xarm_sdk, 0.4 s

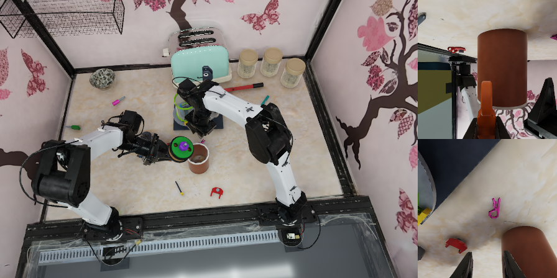R 317 -14 86, -7 16 -99, -71 -70 -7, 33. L 219 81 112, -22 -88 -42, 97 -24 0, 14. Camera -133 -28 915, 45 -3 -89, -8 -100 -1
right.set_servo_cartesian([316.7, -14.5, 85.9, -176.2, 9.1, -45.0])
right.set_gripper_position(294)
left.set_servo_cartesian([219.2, 81.4, 111.5, -179.8, 65.3, 76.1])
left.set_gripper_position(124)

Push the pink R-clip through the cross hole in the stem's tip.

right.set_servo_cartesian([314.0, -19.9, 62.6, -179.8, 9.6, -46.2])
right.set_gripper_position(287)
left.set_servo_cartesian([219.1, 81.4, 111.5, -179.7, 65.3, 76.1])
left.set_gripper_position(0)
